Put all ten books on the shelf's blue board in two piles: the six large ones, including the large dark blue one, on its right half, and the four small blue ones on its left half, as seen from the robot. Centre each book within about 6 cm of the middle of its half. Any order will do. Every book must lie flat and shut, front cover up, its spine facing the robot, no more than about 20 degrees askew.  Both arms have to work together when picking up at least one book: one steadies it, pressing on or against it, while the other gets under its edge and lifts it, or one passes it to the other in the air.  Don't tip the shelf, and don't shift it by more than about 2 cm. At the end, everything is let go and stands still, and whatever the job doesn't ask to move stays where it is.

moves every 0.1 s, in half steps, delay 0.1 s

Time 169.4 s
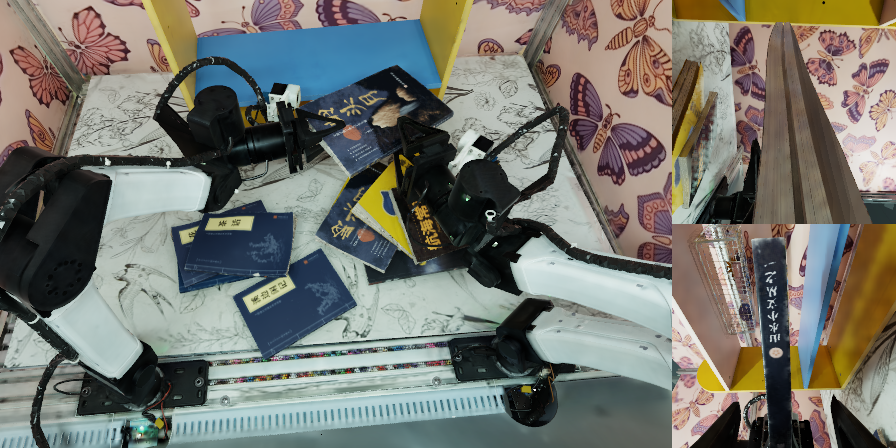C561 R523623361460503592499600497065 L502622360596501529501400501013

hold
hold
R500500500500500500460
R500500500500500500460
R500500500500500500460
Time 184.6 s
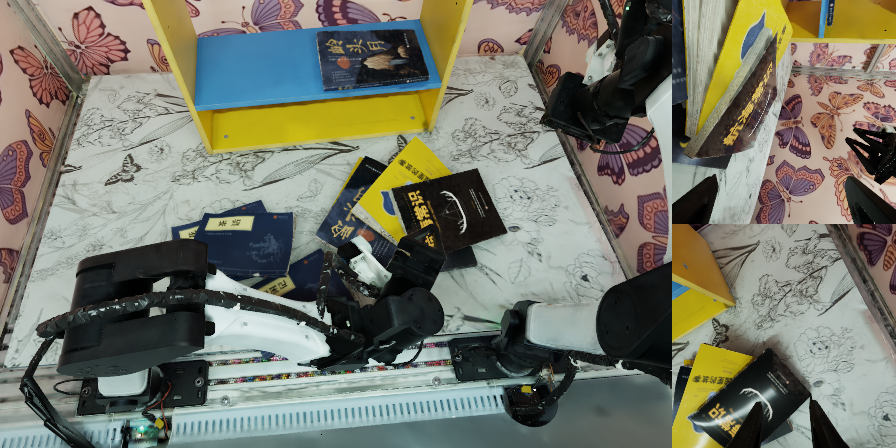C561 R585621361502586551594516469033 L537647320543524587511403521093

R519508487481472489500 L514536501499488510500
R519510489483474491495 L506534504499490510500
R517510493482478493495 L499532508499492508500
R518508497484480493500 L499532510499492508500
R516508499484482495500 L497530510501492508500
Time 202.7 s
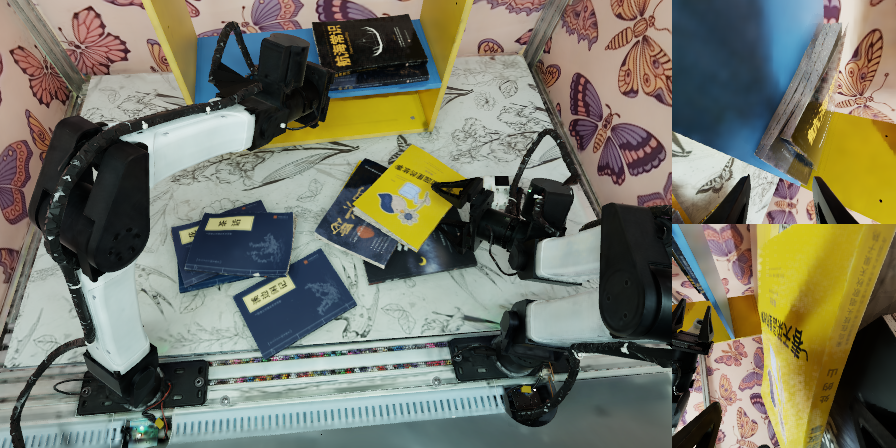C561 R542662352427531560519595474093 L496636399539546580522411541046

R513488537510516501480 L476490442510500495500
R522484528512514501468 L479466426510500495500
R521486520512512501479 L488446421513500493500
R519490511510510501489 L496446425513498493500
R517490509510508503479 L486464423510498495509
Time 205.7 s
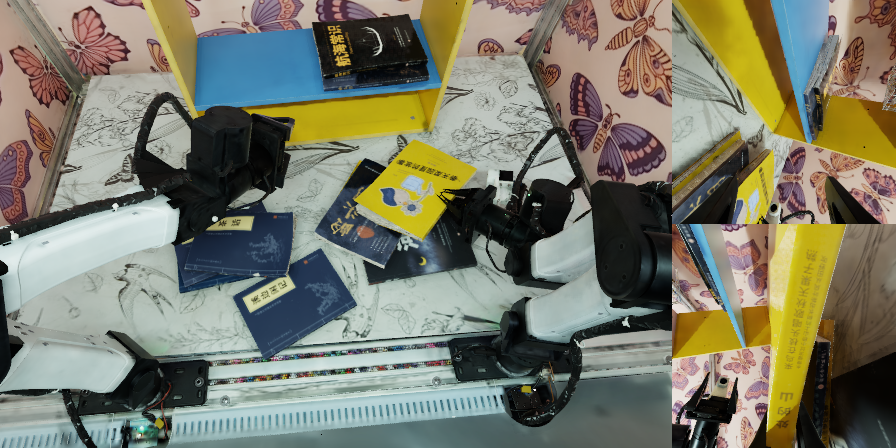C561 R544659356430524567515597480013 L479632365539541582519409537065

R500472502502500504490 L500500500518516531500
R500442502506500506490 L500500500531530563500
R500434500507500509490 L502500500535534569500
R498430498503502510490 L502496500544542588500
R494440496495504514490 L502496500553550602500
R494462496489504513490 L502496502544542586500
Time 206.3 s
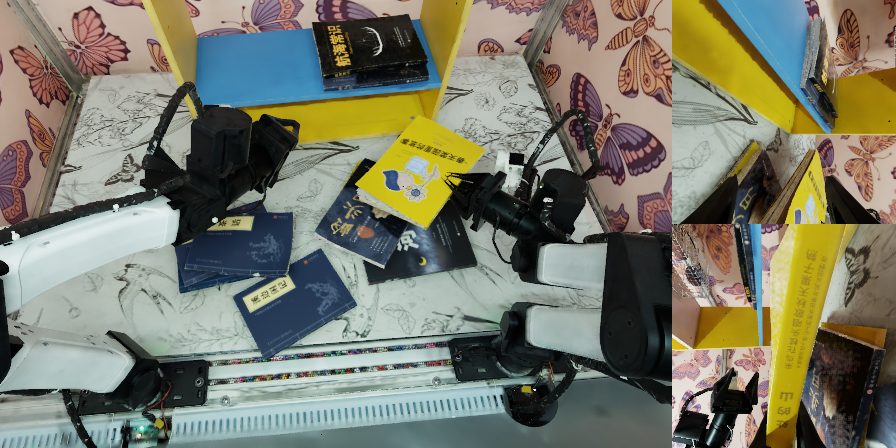C561 R544646356430515569514599492013 L480633365539541583553417516065

R488466505491516511490 L502498500547546594500
R479474510489526511490 L502498500552552604500
R471472516491540509490 L502498500561560621500
R476472524493554508490 L502498500565564629500
R483480533491566507490 L502498500566566633500
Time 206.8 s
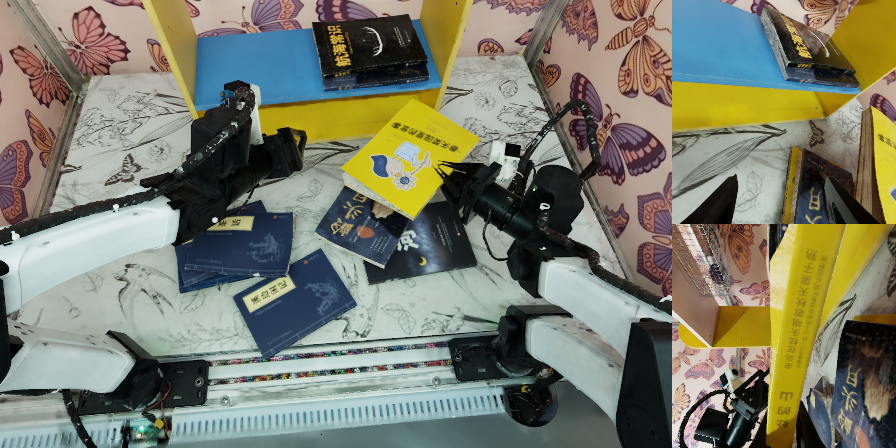C561 R535634354433509574508600495013 L480634364541540582591471469065

R495484542491574507490 L502498500568566635500
R504474548495580508490 L502498500568566635500
R510458553501584508490 L502498500568566635500
R514450551505582508490 L502496500565564629500
R519448544509576509490 L502496500558558615500
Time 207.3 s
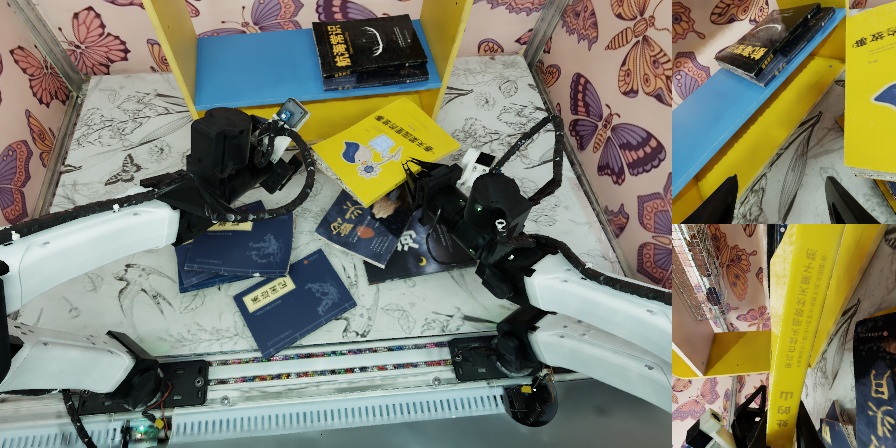C561 R525634356453515587508599487013 L479635364542541581566548442065

R527446538513568511490 L502496500551550598500
R532452528513554513490 L504496500535534569500
R528454522513544515490 L504496498528530556500
R521458518511538515490 L504496500524526548500
R509460515509534513490 L504496500523524546500
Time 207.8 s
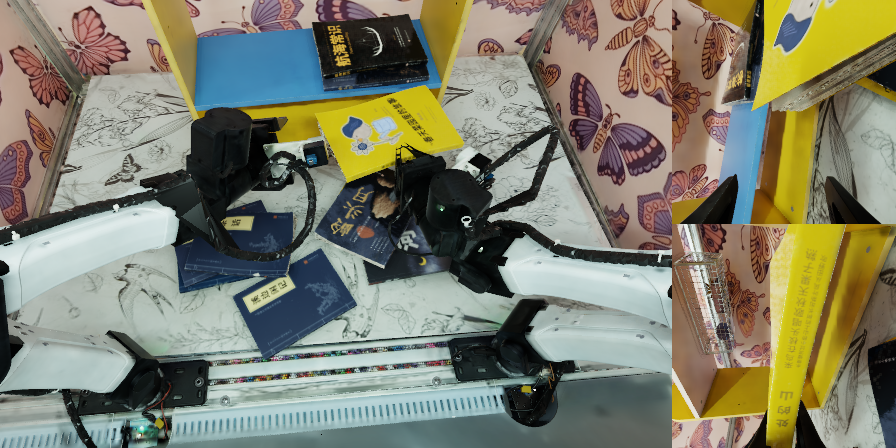C561 R525630361480512597506599489013 L478635364542542580513585449065

R505462512509532513490 L504496500523524544500
R507466511509530511490 L504496500521522542500
R507472509507530511490 L504496500521522542500
R510476507505526510490 L504496500516518531500
R512480505505520510490 L504496500511512519500
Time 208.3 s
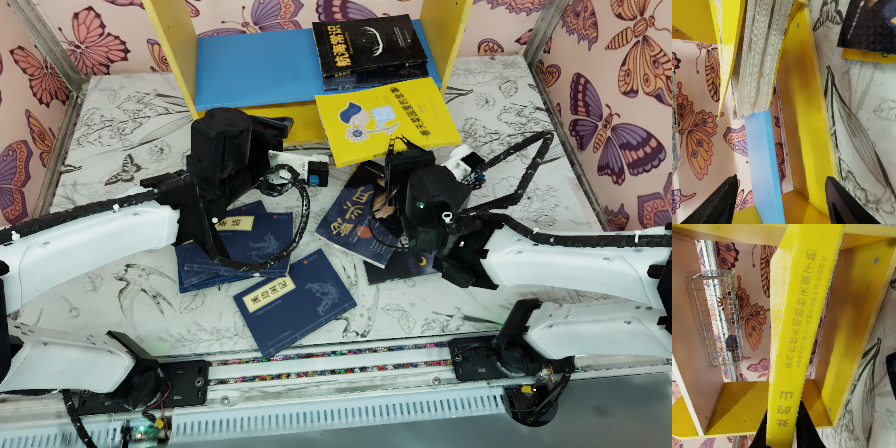C561 R523626362489510599504599491013 L478635364542543580487590458065

R516484503505516508490 L504496500507508511500
R516490503503514508490 L506496498504506504500
R512492503504512506490 L504496500
R512494503502512506490 L504496500
R508494503502508506490 L504496500
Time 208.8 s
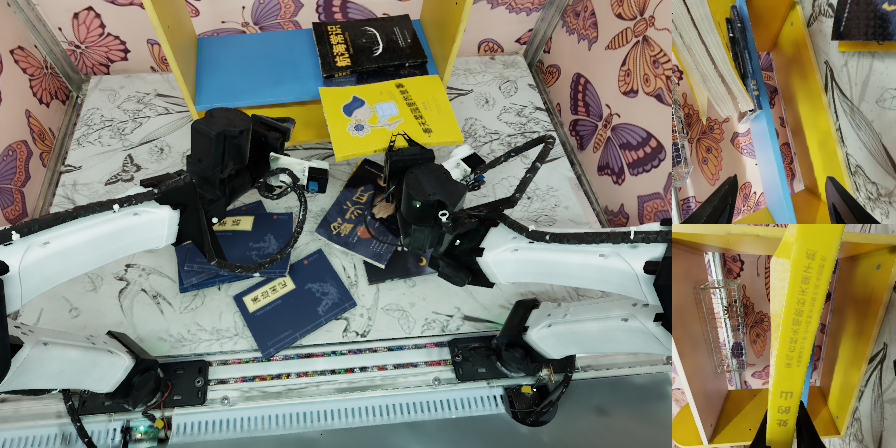C561 R524625363494508599502600492013 L478635364542543580480590462065

R504492500502506504490 L506496498
R502496500 L504496498
L504496500
hold
hold
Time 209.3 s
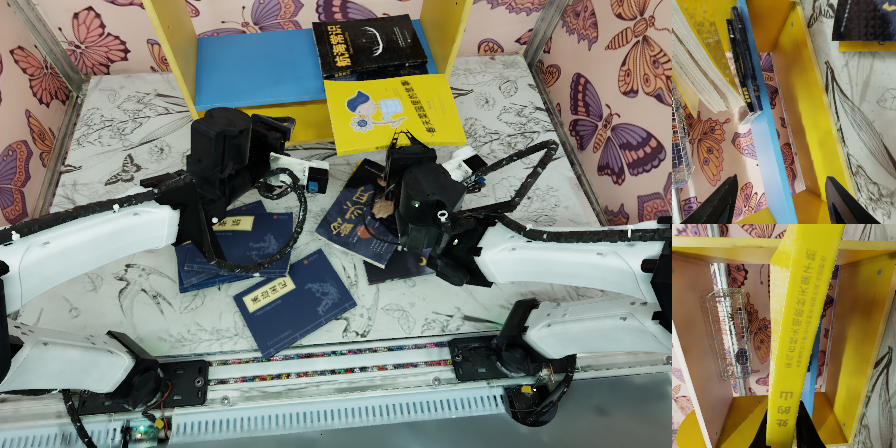C561 R525624363497507600499600493013 L478635364542543580479590463065

hold
hold
hold
R489502519498494500490
R479504539496492500490
R473502564496490500490
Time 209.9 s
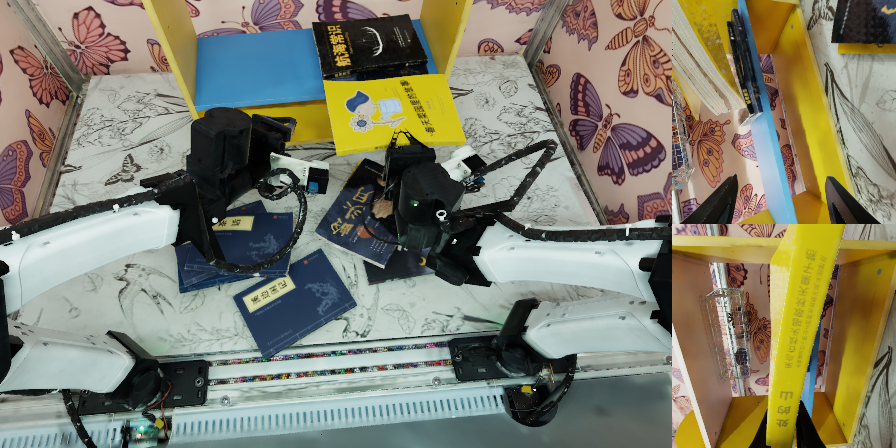C561 R524624364497507600499600493013 L478635364543543580479590463065

R474502578498490500490
R476502584498490500490
R475500586500490502490
R479494565502490502490
R481488565504490502490
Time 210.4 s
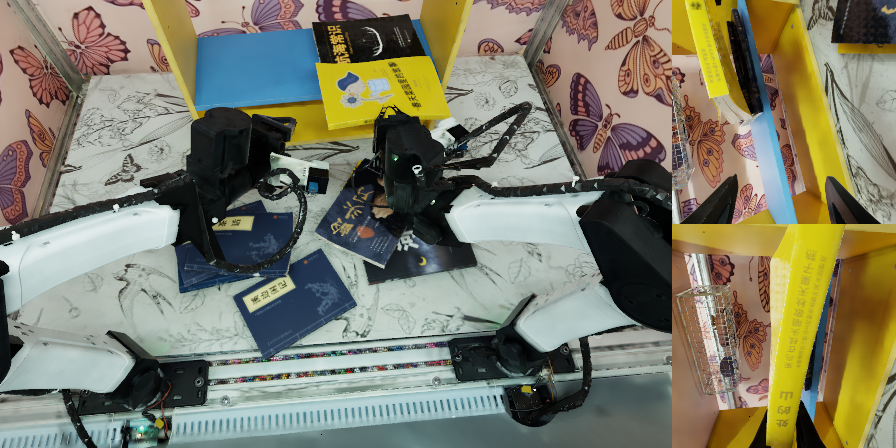C561 R521627380497511599501599489013 L478635364543543580479590463065

R485488571504492502490
R487486565506494502490
R493488570506494500490
R495488572504494500490
R497486566506494500490
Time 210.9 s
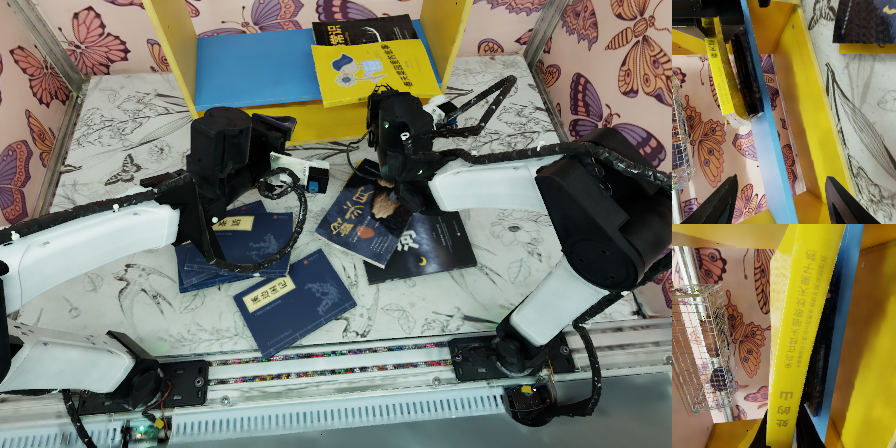C561 R519627394495512599500599488013 L479635364543542580480591463065

R501484572506494500490
R500490574504494498490
R497490568504494498490
R499496570502494498490
R499504570498492498490
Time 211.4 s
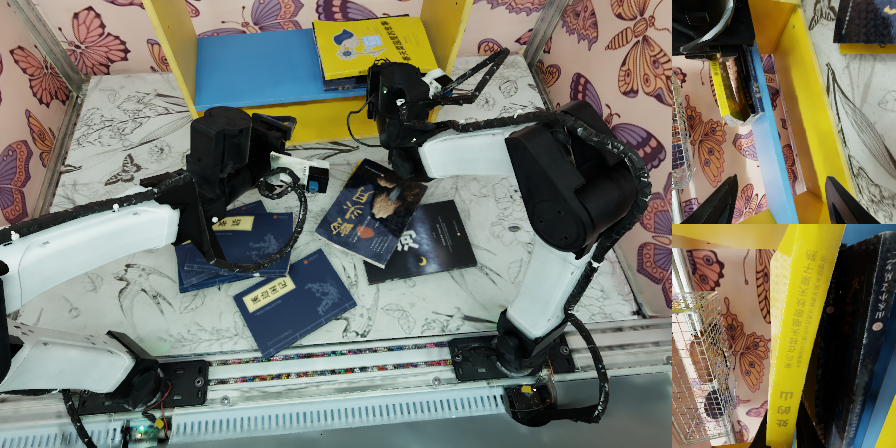C561 R519626409496510599498600490013 L479634364543542580480591463065

R498504556498492498490
R499522540494494496490
R496534526492494495490
R494532522494494498490
R495518514494494498514
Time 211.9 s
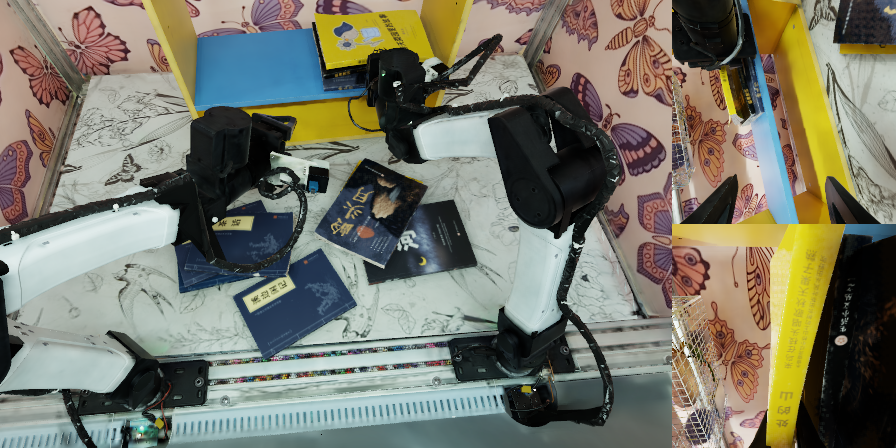C561 R519629418495511599499599489013 L479634364543542580480591463065

R499512508492496497512
R500506502482496497526
R502500500476496496516
R504502494468496496515
R509508487464496493507
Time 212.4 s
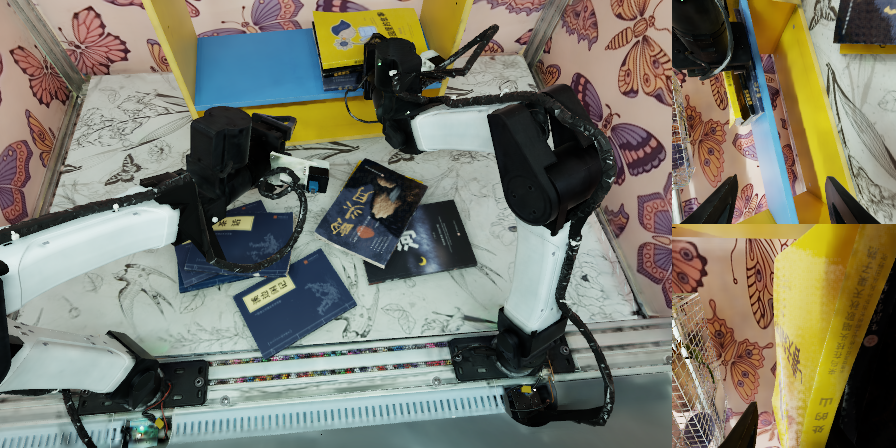C561 R517627421494516599499599484043 L479634364543542580480591463065

R510512479458496493500
R510512473454496493500
R512512473460498493500
R514510469464498495500
R515512465466498495500
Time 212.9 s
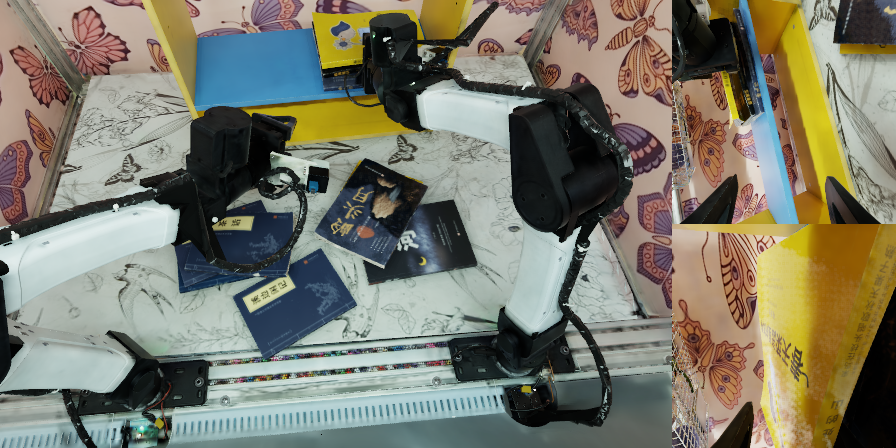C561 R517628419493535594502594465047 L479634364543542580480591463065

R515510467470498496500
R514508471478498496500
R514508475484498497500
R512508479488498497500
R511506481488498497500
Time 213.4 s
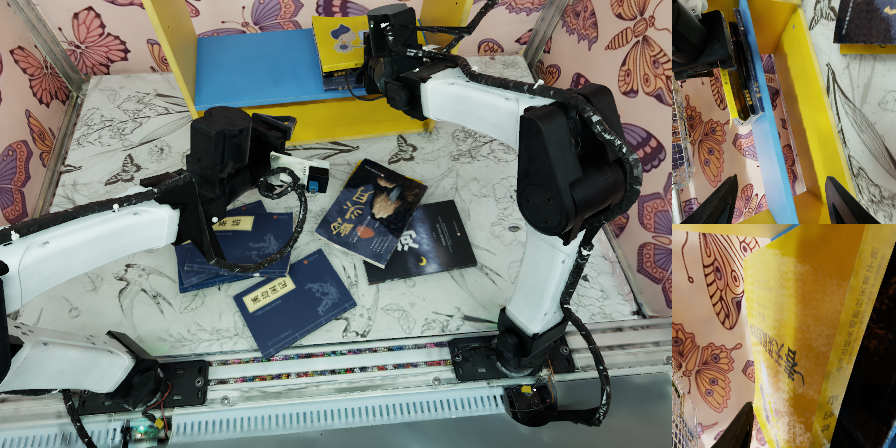C561 R517629418494542591502591458047 L479634364543542580480591463065

R511506481490498497500
R511506485490498497500
R509506491494500498500
R506504494
hold
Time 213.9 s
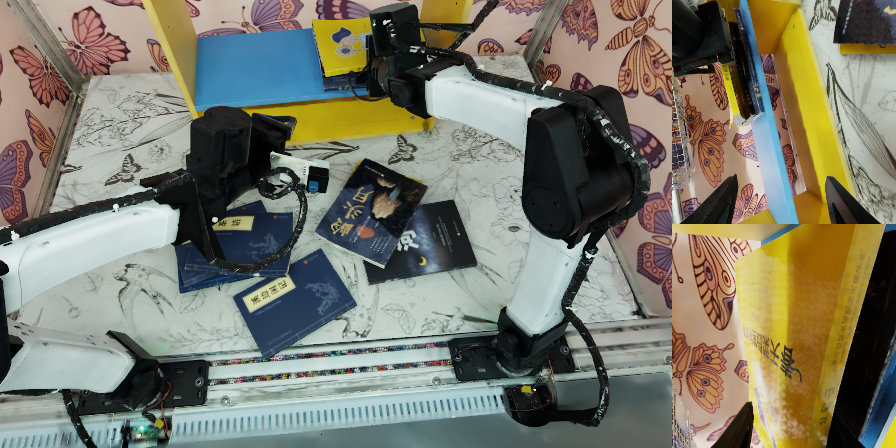C561 R519630415494547588504588453047 L479634364543542580480591463065

R502496500
hold
hold
hold
hold
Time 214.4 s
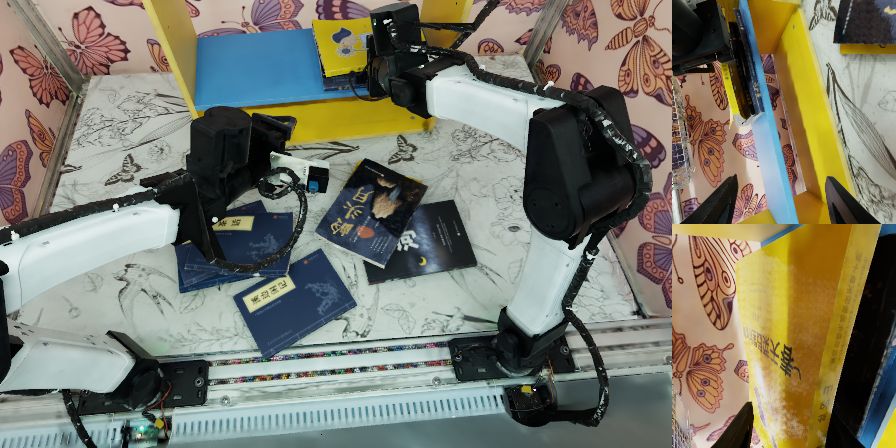C561 R519630415494547588504588453047 L479634364543542580480591463065

R501498490 L516510477502496500505
R502496478506500502500 L534518454502494498505
R502494468508500503500 L543528437504492498500
R502494470508502503500 L535536430504488498506
R498494476510502503500 L525532436506482498506
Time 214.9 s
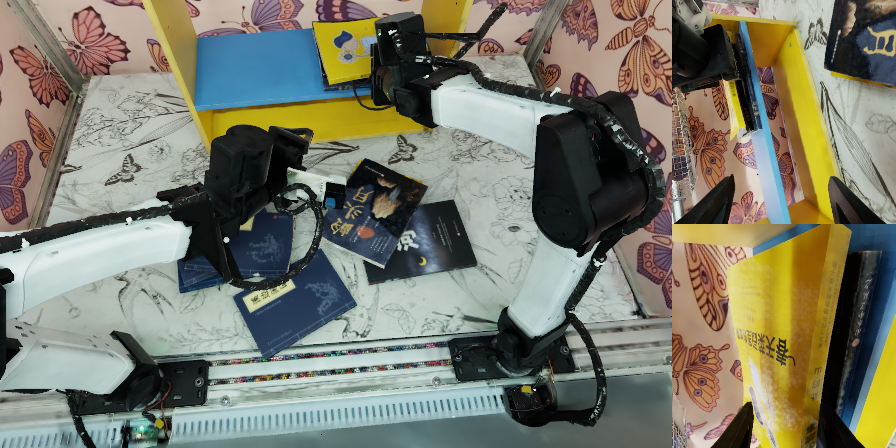C561 R521631411494547588504588453047 L487637357545542579479591464070

R494498477508500501500 L523522440508480497500
R494510479506500500500 L522522442508480495505
R495520482 L520528443506478494505
R495532484 L520538443506478498500
R496528474 L518542443506478498506
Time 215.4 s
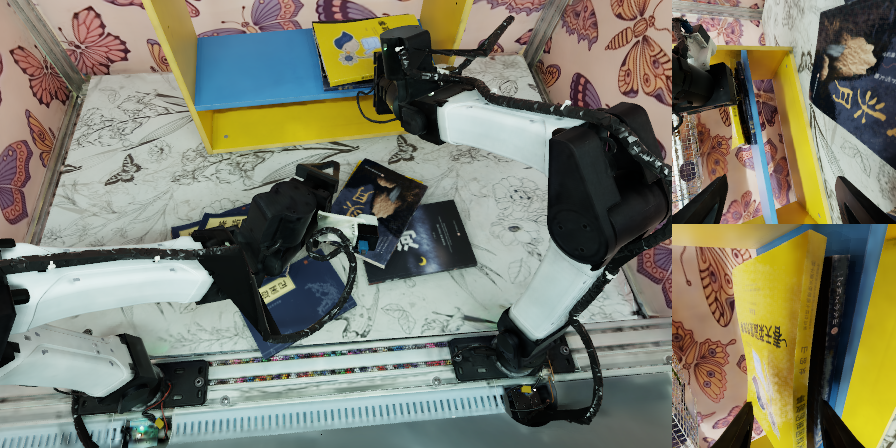C561 R521631407492543590502590457047 L497640343543537582483593467079

R497518464 L518542443506478498506
R499508456 L516540445506478498500
R504498444 L516536445506476498506
R509496432500500494500 L518530445508476499506
R514498427499500492500 L522522447508478497500
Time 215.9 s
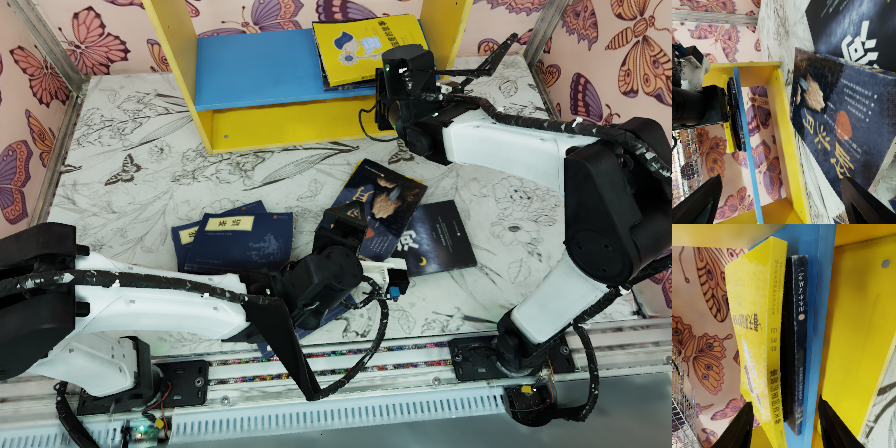C561 R522632397491542590502591458047 L508648327539535586485594469090

R523502438495494486500 L517528457508478497500
R530512452490492479500 L508534469506480498500
R531526462486490473500 L500540478506480502500
R520536471484488475500 L491530487506484504500
R520542477482486473500 L486528497506486504500
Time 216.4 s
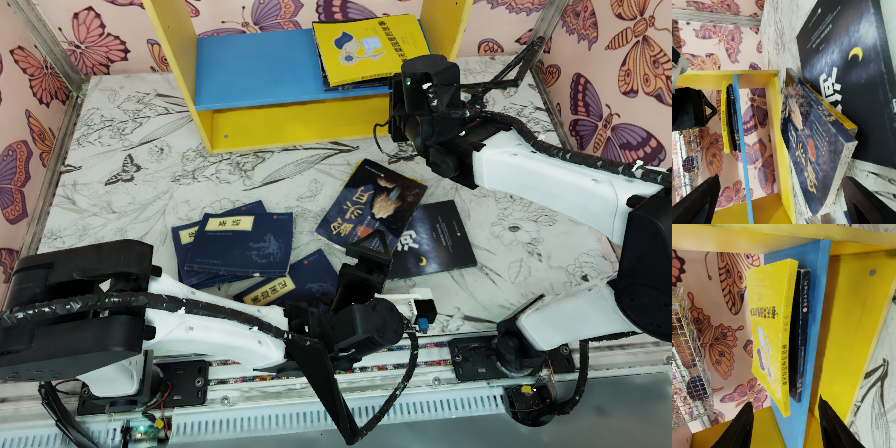C561 R526625388490539591506592461047 L515653319535531588491595470090

R519542481482486475500 L482530503506490506500
R517540483484486475500 L483532507504490506500
R515540485484486477500 L486530505504492506500
R511540487484486477500 L484528505504492506500
R511538487486486479500 L486526505504494504500
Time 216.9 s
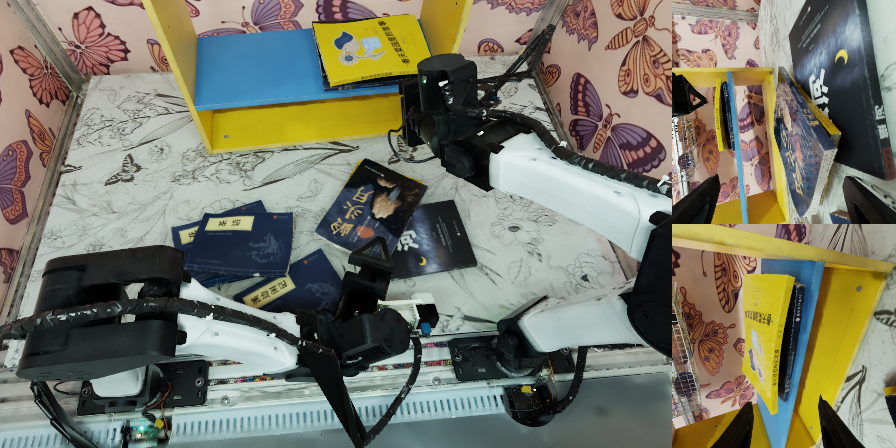C561 R530626385489543590516590459047 L515657319533531589491595470090

R511536487486486479500 L486526505504494506500
R509534487485488481500 L484524505504494506500
R505534490487490485500 L482522505503494508500
R501536492487492487500 L482516505503494508500
R498534494489494489500 L480514502503494508500
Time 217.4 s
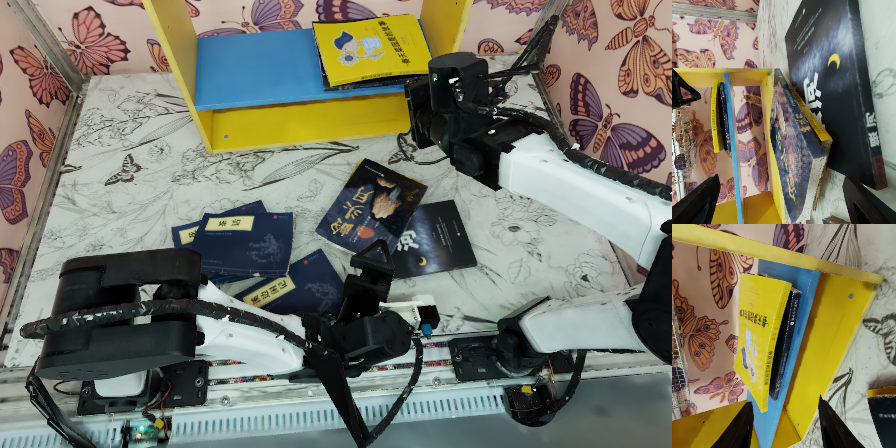C561 R532626384487545588523588458047 L516660319533530589492595471090

R498534494489494491500 L480514502503494508500
R498534494489496491500 L480514502503494508500
R498532494489496491500 L480514502503494508500
R500530496491496491500 L482514503503496508500
R498524498492498493500 L484512501502496506500
